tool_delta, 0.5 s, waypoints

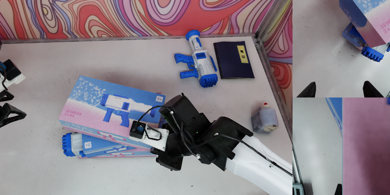R 31 627 189, -50 86 12, 26 2 97, 2. L -326 543 275, 39 86 33, 66 -1 -75, 65. Camera 795, 1 87 49, 100 -2 0

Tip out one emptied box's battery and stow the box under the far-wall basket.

R514576452497514520498 L500501500501500499501
